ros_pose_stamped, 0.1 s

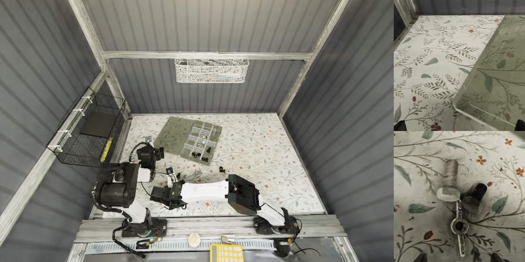R 186 172 44, 62 9 -78, 26 -96 10, 54. L 399 326 81, 89 19 -42, 16 -98 -9, 94. Camera -129 71 877, 63 -1 -77, -2 -100 0
right_pose: {position: {x: 0.1857, y: 0.1716, z: 0.0441}, orientation: {x: 0.931, y: 0.144, z: 0.334, w: 0.004}}
right_gripper: {position: 0.0542}
left_pose: {position: {x: 0.3988, y: 0.3265, z: 0.0807}, orientation: {x: -0.840, y: -0.045, z: -0.534, w: 0.082}}
left_gripper: {position: 0.0940}

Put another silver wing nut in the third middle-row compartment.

right_pose: {position: {x: 0.2016, y: 0.1708, z: 0.0305}, orientation: {x: 0.932, y: 0.146, z: 0.331, w: 0.008}}
right_gripper: {position: 0.0547}
left_pose: {position: {x: 0.3988, y: 0.3267, z: 0.0808}, orientation: {x: -0.840, y: -0.046, z: -0.535, w: 0.082}}
